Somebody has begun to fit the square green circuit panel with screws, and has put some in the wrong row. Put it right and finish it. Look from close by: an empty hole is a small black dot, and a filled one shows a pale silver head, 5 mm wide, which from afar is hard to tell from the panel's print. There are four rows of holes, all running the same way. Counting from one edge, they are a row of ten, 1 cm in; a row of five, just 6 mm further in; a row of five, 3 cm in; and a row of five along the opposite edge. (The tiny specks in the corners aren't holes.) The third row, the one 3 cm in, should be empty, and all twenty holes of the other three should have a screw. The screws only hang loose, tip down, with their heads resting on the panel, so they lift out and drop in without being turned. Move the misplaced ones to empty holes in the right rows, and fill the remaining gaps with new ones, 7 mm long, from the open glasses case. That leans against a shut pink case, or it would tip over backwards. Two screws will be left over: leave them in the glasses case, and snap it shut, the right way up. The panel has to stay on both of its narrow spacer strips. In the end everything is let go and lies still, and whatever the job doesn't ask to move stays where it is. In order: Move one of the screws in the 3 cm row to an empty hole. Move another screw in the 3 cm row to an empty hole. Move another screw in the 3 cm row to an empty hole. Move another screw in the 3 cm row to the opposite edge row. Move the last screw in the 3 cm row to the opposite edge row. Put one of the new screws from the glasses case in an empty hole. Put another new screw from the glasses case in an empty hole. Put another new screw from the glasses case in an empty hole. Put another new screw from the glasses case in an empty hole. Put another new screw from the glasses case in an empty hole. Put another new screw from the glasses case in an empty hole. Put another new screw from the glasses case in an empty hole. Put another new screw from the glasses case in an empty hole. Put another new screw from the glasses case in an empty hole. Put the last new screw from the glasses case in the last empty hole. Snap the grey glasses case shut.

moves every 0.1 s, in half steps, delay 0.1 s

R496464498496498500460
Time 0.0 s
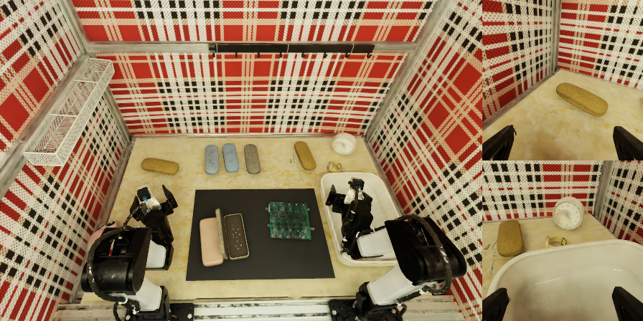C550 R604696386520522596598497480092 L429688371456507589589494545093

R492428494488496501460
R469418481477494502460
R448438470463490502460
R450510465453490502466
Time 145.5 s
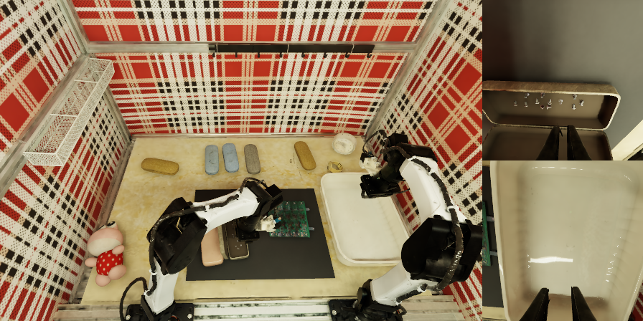C550 R612681369498599515599500513019 L508707342483599499518502402009

L490538493490502502500
L491534491492502503500
L489528490493502501500
L491522491493502501500
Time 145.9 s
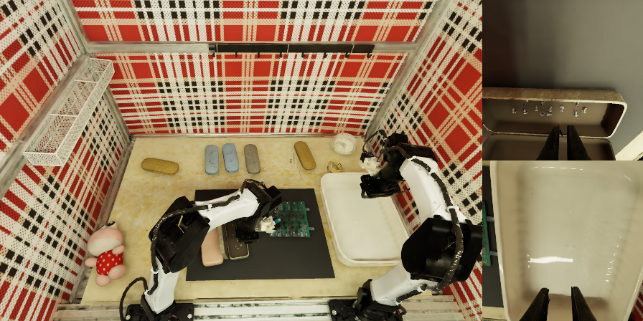C550 R612681369498599515599500513019 L508710342483598499518502402009

L491518491493502501500
L491516491493502501500
L491516491492502503500
L491514491492502503500
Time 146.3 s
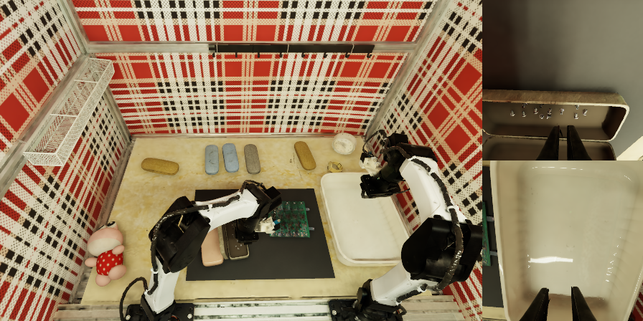C550 R612681369498599515599500513019 L508711342483598499517502402009

L495510493493500501500
L496506494
L498502495
L500500496
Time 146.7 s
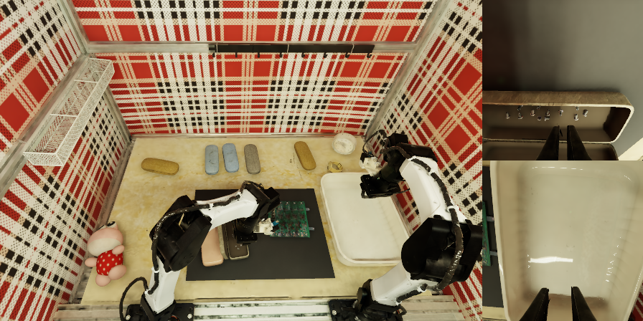C550 R612681369498599515599500513019 L507712342482598497517500401009

L500500496
hold
hold
hold
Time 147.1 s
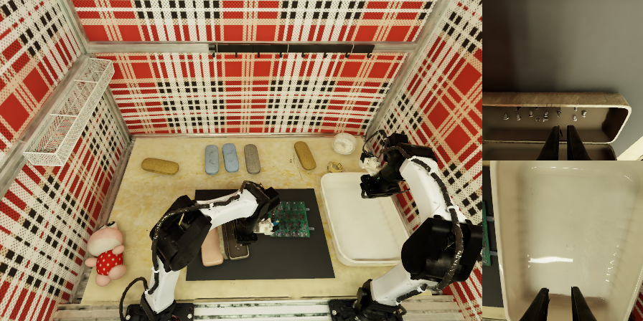C550 R612681369498599515599500513019 L507712341482598496517499401009

L497506501
L496512503
L496516505
L497518507
L499518511
L503514512
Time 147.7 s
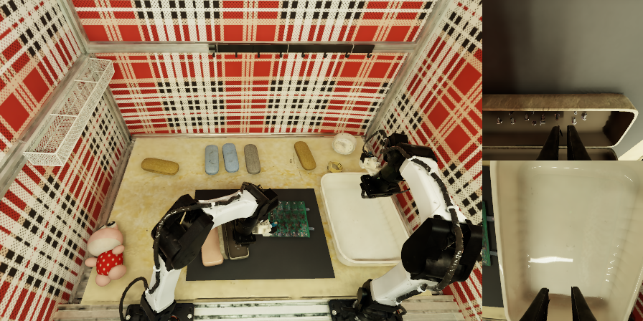C550 R612681369498599515599500513019 L505715341480598494517497402009

L506510512505502498500
L506504510506502496500
L505502509
L505500509
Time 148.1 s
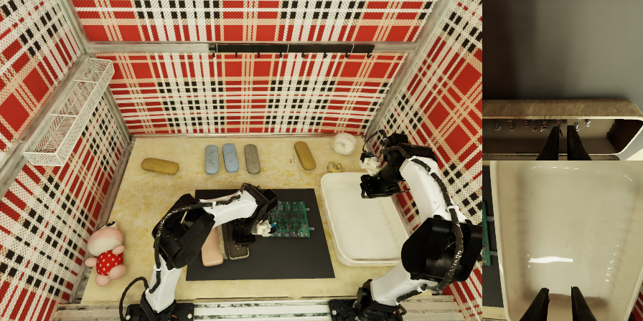C550 R612681369498599515599500513019 L505716341481598494517497402009

L506498510
L506496510
L504496506
L503496504
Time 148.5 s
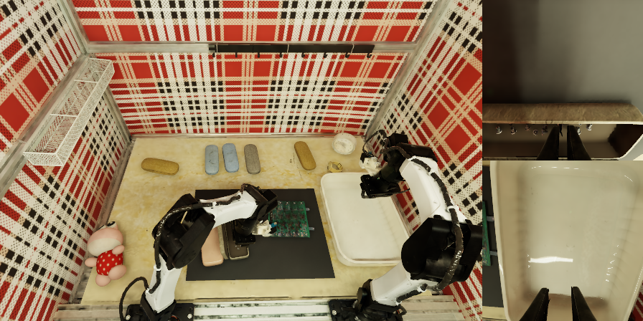C550 R612681369498599515599500513019 L506717342482598495517498401009

L501496503
L499496502
L499496502
L500496500
L500496500
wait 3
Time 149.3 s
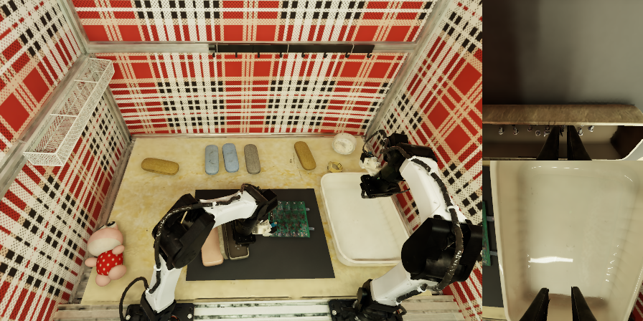C550 R612681369498599515599500513019 L506717342482598496517499401009

hold
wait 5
L498506499
L498512499
L500516500
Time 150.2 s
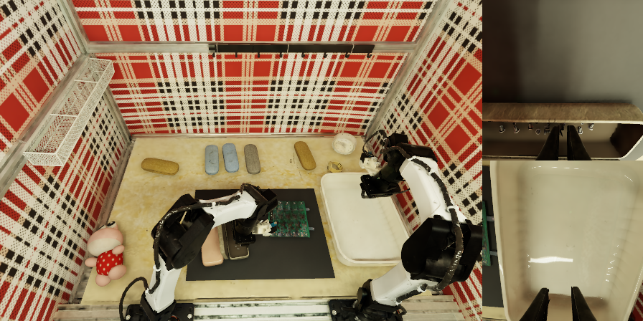C550 R612681369498599515599500513019 L505717342482598496517499401009

L503512504
L503510504
L503508504
L501508503
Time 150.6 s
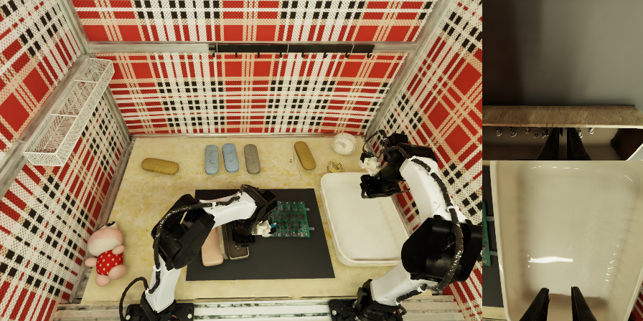C550 R612681369498599515599500513019 L505718342482598496517499401009

L501506503
L501506503
L502506501
L500506500
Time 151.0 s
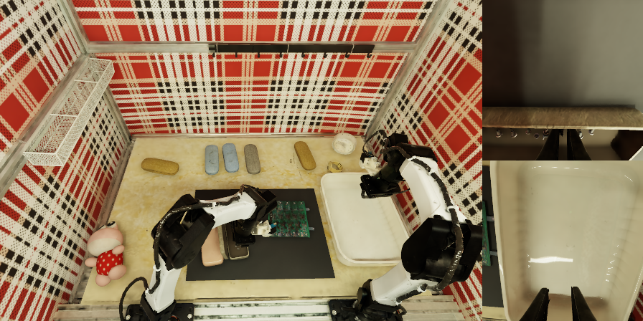C550 R612681369498599515599500513019 L506718342483598496517499401009

L500506500
L500506500
L498504499
L498504499
L498504499
L498504499
L498504499
hold
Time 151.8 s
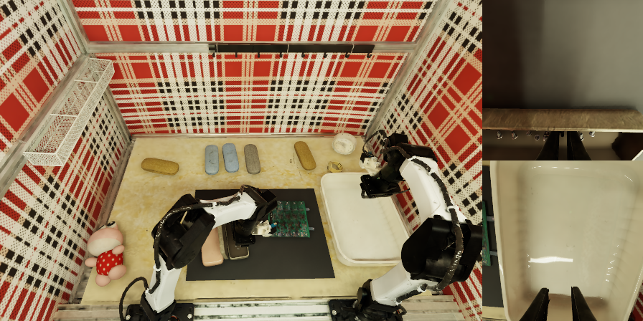C550 R612681369498599515599500513019 L506718342483598496517499401009

hold
hold
hold
L500500500499500502495
L500500500500500500495
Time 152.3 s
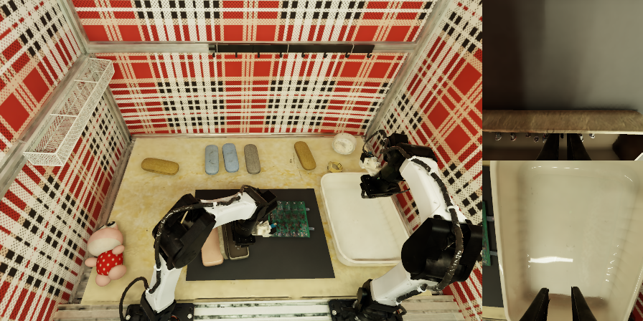C550 R612681369498599515599500513019 L506718342482598496517499401007

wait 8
L505478504505500494500
L511454510510500489500
L512440512514500485500
L515424514519500480500
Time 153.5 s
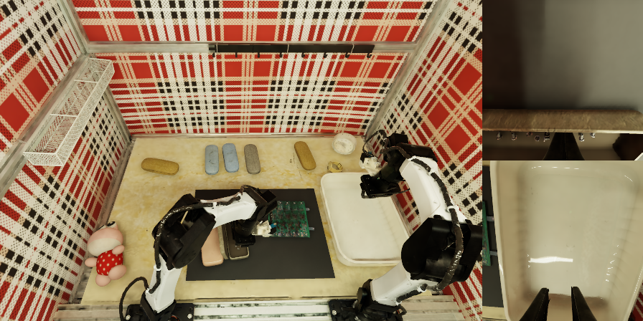C550 R612681369498599515599500513019 L506718343483598497516500401001

L523406511525490472500
L530396503527480467500
L536414495529474463500
L542436491529468458500
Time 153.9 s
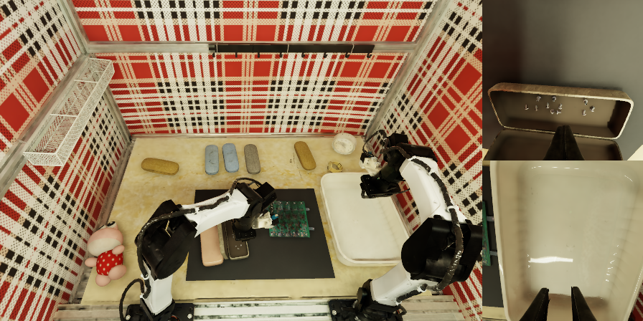C550 R612681369498599515599500513019 L508705344494599508521509403001

L553464488530466457500
L561478494531464455500
L570480503533462449500
L575474510537462447500
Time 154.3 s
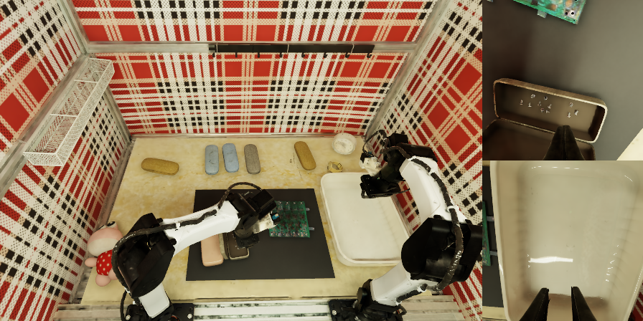C550 R612681369498599515599500513019 L513703339509598520537516408001

L578470513540460446500
L582464515542460445500
L583462518541458442500
L580460519541458442500
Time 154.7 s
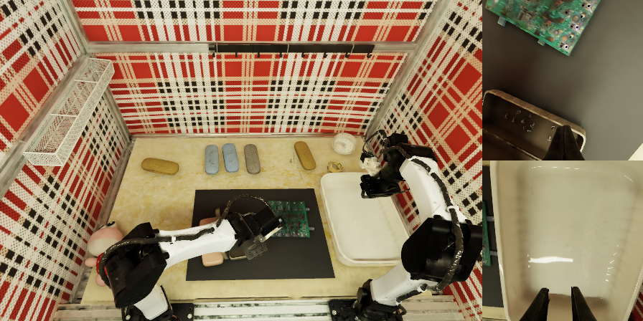C550 R612681369498599515599500513019 L521705336521591536552521417001

L579456520542456440500
L580452519543456439500
L577452520541456438500
L575456519541456438500
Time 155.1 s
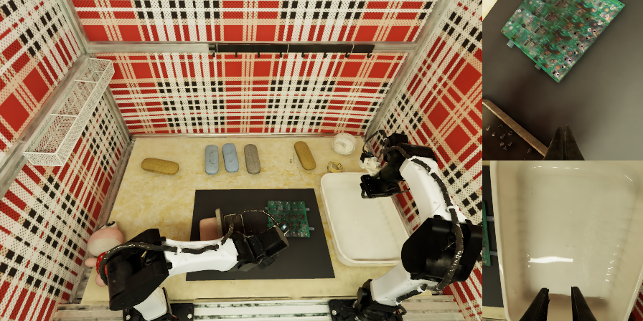C550 R612681369498599515599500513019 L530705335530580552566522428001

L569466518540456440500
L562470514538456440500
L557476516539456439500
L552478516539456437500
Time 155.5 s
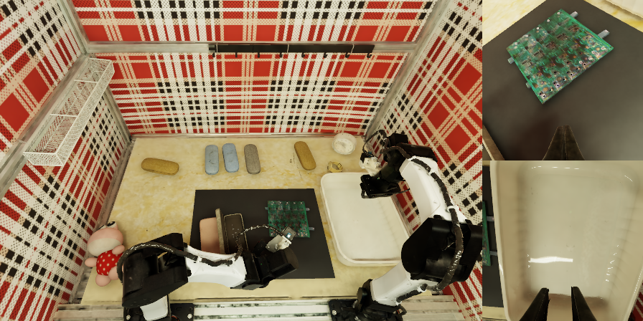C550 R612681369498599515599500513019 L539707334534564569579519442001

L541488516531462444500
L533490514526470450500
L523492516520478459500
L516496512514484467500
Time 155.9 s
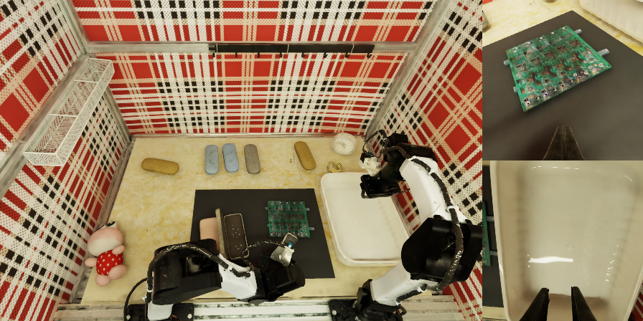C550 R612681369498599515599500513019 L544712334534549580588513455001

L510500507510488474500
L509490504507490477500
L509490504506492478500
L508492502505494480500
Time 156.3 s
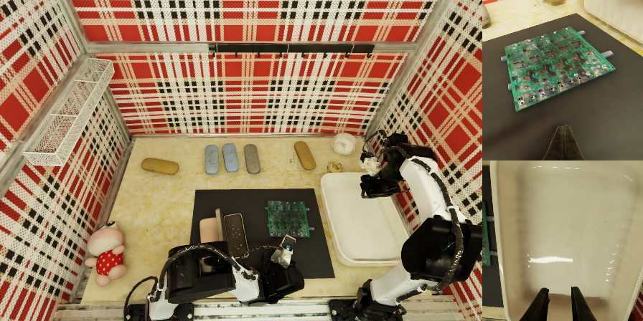C550 R612681369498599515599500513019 L545715335533545583590510458001

L506498501505494485500
L504502502504494487500
L504500502504494487500
L504498500505496485500
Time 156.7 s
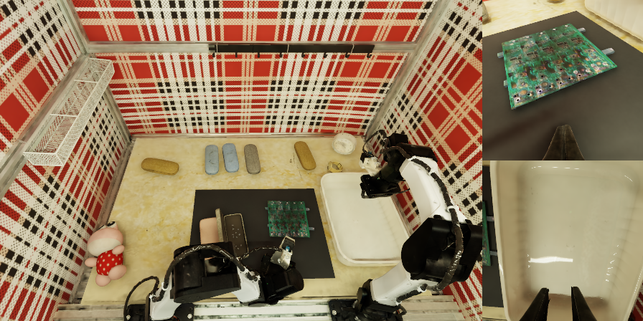C550 R612681369498599515599500513019 L545718335533545583591509459001

L504496502505496485500
L504492502504496487500
L504492502503496488500
L503492499503496490500
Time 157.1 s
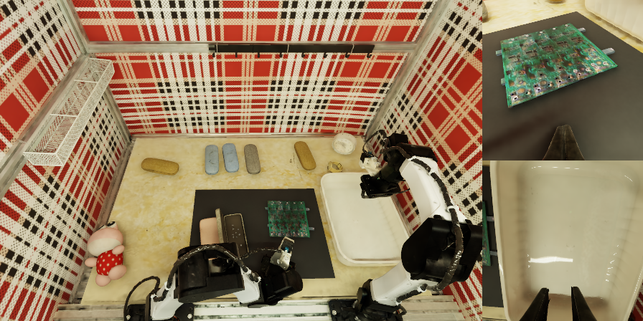C550 R612681369498599515599500513019 L546719336534543584591507459001

L503492499503496490500
L502492501503496490500
L502492501503496490500
L500492500503496493500
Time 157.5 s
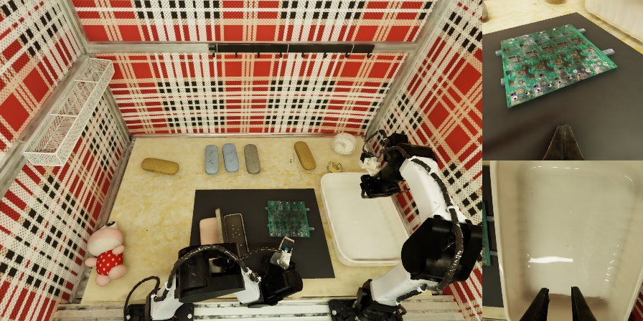C550 R612681369498599515599500513019 L546719336534542584591506460001

L500492500503498495500
L501494498
L502494501
L502496501
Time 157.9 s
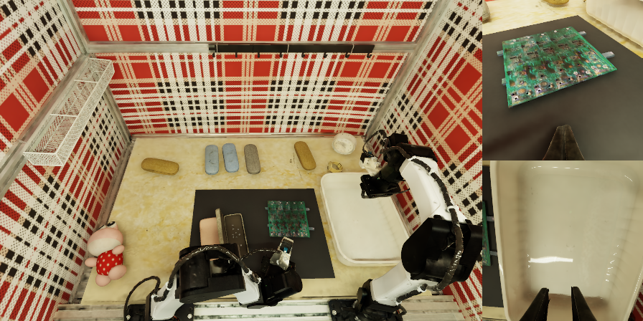C550 R612681369498599515599500513019 L546718336534541585592504461001

hold
L500500500500500500521
L500500500500500500521
L500500500500500500512
